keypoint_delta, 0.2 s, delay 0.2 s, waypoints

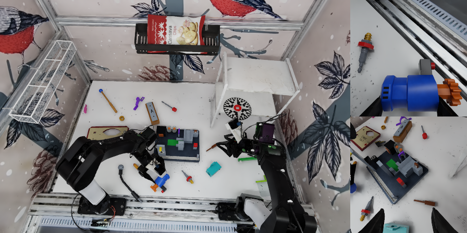R 210 761 359, -66 59 47, 69 23 69, 59. L -72 875 240, 53 69 -49, -67 -1 -74, 64. Camera 932, 0 84 54, 100 0 0

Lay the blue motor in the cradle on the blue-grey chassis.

R500500499496497498502499505 L489460509530501533474499471
